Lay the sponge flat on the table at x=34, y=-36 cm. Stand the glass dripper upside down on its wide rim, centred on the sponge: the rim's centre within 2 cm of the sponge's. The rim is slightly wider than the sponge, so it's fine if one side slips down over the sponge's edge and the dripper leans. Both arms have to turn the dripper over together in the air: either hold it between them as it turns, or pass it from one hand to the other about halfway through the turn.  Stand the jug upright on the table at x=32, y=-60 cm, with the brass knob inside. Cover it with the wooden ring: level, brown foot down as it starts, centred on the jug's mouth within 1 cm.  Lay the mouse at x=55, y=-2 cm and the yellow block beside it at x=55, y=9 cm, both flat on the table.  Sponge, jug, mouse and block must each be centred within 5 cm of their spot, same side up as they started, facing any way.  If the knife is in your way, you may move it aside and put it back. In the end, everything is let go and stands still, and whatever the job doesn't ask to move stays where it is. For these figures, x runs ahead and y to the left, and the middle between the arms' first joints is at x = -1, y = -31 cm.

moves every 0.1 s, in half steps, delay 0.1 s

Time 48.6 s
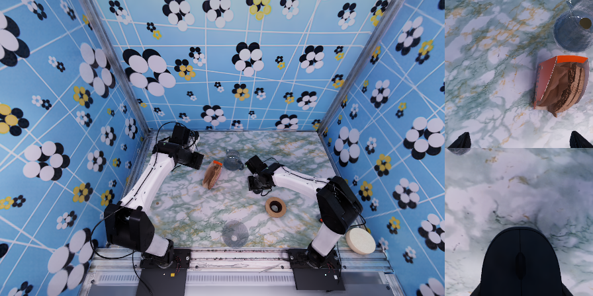C552 R539711358497595531600500509053 L468671371519587546593498465079

R394504522504512498490
R397508521504512498490
R405510517505510498490
R440520512505510496490
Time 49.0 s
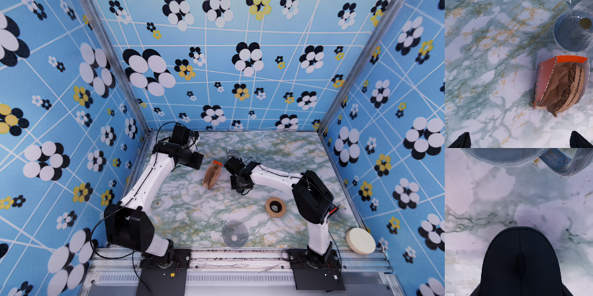C552 R519715360497595532600500508053 L468671371519587546593498465079

R470530512505508496490
R501526511505508496490
R506518517505508498490
R506510517506506499490
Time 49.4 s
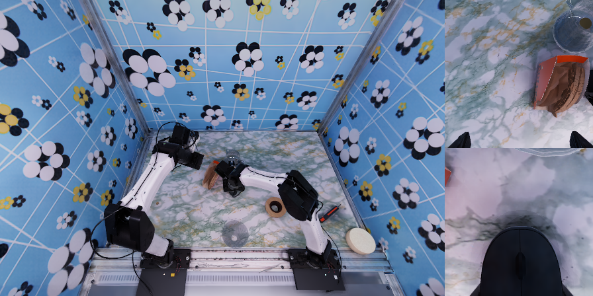C552 R514720359499595531600499506053 L468671371519587545593498465079

R507510515506504499490
R508508514505504498490
R509506511505504498490
R508502512505504498490
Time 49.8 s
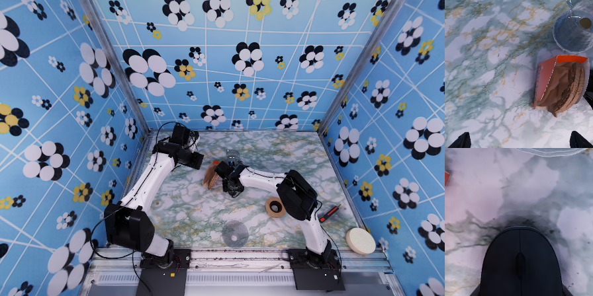C552 R514722360498595531600500505053 L468671371519587545593498465079

R509500511505504498490
R509498511505502496526
R509498511505502496526
R509498511505502496518
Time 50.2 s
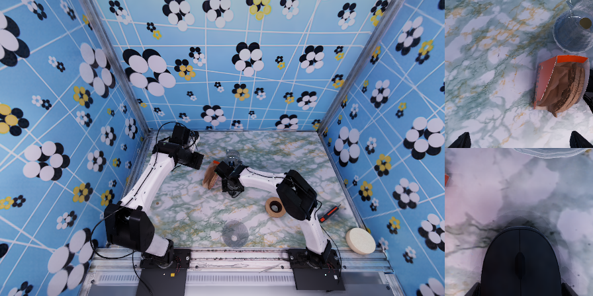C552 R514721360499595532600499505077 L468671371519587545593498465079

R508500507
R504500505
hold
hold
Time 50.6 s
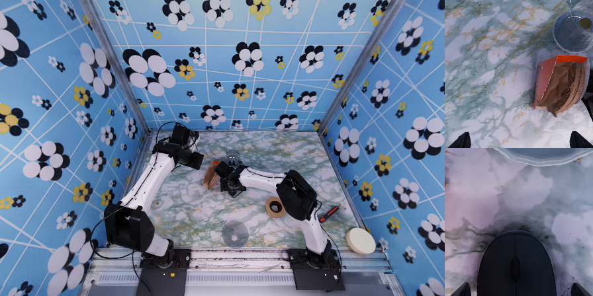C552 R515721361500594534600498504077 L468671371519587545593498465079

hold
R502474499 L511500533498494501500
R502446499 L521500565497490499500
R504418498 L537502571496486500500
R505394498 L545508550496486500500
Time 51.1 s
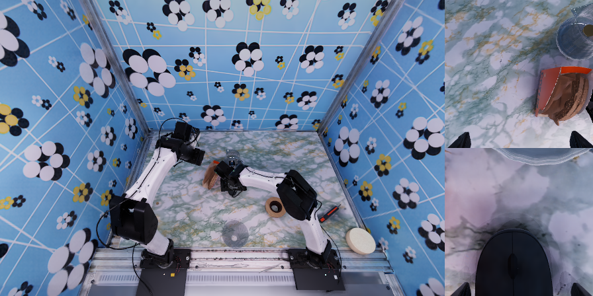C552 R515719361502594533600497504077 L470672379517588545595498468079

R547398487503508503500 L568510515496484500500
R588406475503514503500 L583512499495480498500
R631418469505522502500 L610520485493474499500
R652434466505526502500 L624530474491470500500
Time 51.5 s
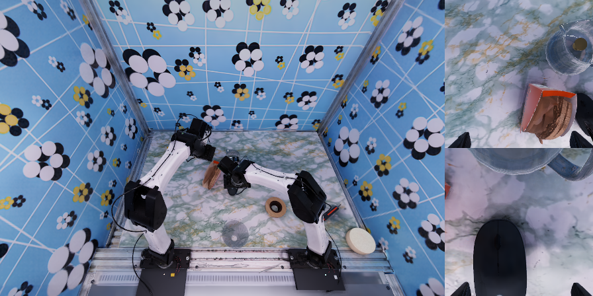C552 R525708358503594533600497499077 L485675381515589543596497471079

R654444467507528501510 L627538464489466501500
R650448467508528503510 L618540459492464502500
R644448469509526505505 L595542459492462502500
R646450468511526504500 L579542457492464502500
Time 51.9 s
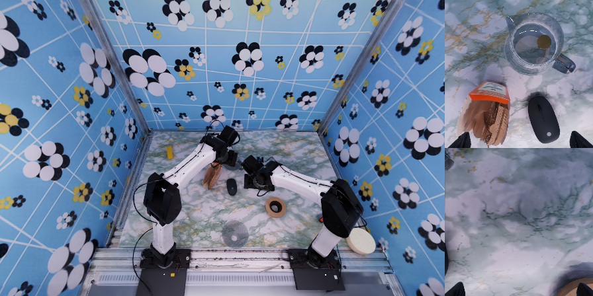C552 R551702353509594534599496483087 L508682374511592538598496480079

R647454466510524502500 L554546455495466502500
R646458464506522499500 L539550456495468502500
R647460461504520498506 L516556453495470502500
R646462458503520497506 L497570451494472505500
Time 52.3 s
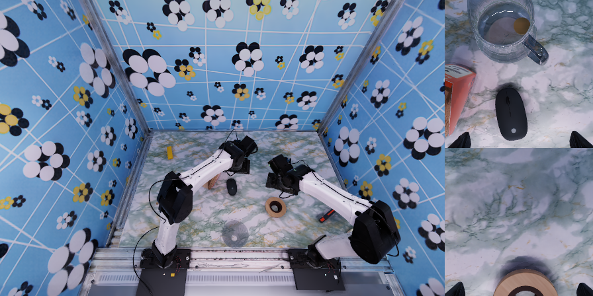C552 R576695349514592537594499466089 L518688367507593536600495492079

R645466451501518497500 L483578448494476505500
R640468449499514498500 L481570454497478503500
R618474455498510501500 L486546465502484499500
R594480461498504501500 L492520477506486495500
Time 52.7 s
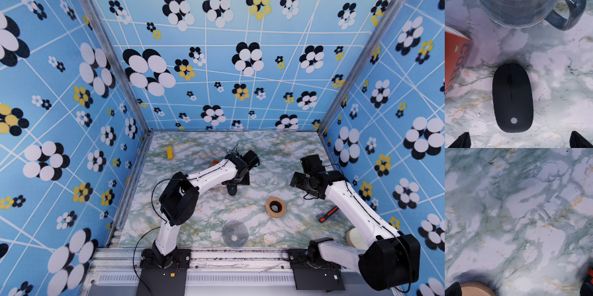C552 R602689343524590536586498449092 L515703358499596529600501501079

R559488471499496503500 L498498490508490494500
R536492477498492505500 L498486495510492493500
R513492485501490506500 L497482497509494496500
R502492490501490506500 L494482496508494498500
